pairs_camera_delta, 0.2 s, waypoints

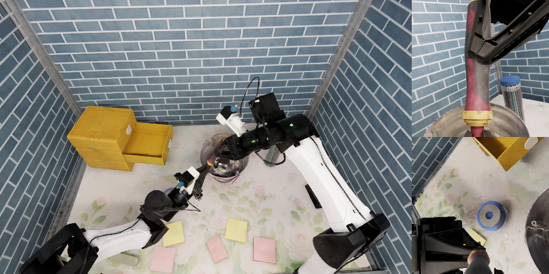R 43 44 650, -75 30 59, 56 -20 81, 22. L 1 99 685, 68 -68 27, 73 63 -27, 8. Camera 861, -1 -65 -76

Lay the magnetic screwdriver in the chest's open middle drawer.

R: position x=+0 y=+0 z=-1 rotation rx=-0.7 ry=+0.0 rz=+0.1 grip=+30 | L: position x=+0 y=+2 z=+4 rotation rx=-0.8 ry=-0.9 rz=+0.2 grip=-8
